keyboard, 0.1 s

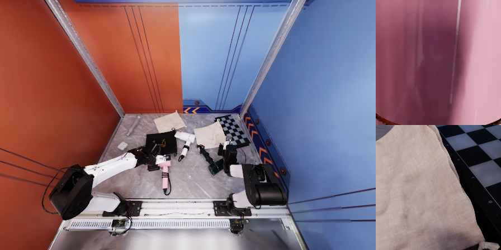R 259 732 426, 11 44 89, 99 2 -13, 46. L -207 758 306, 19 95 25, 15 23 -96, 65. Camera 793, 0 76 65, 100 1 0

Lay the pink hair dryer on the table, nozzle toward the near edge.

R> r2 x46 L> d1 r8 w2 q1 x41
